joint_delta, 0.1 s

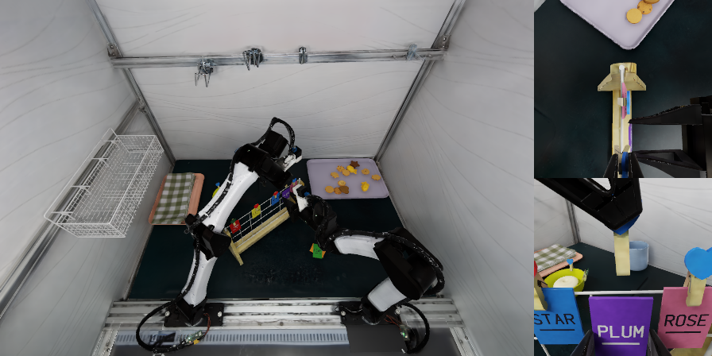R joints 35 92 36 50 -3 1, 369 -38 185, 79 61 -10, 61 -79 -3, 35. L joints -39 126 148 -81 8 12, 385 -22 273, 32 -43 -84, -79 -61 1, 6. Camera -121 33 895, 64 1 -77, -1 -100 -2

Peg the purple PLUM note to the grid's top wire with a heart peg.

R501495501501504503489 L500500504496500501494
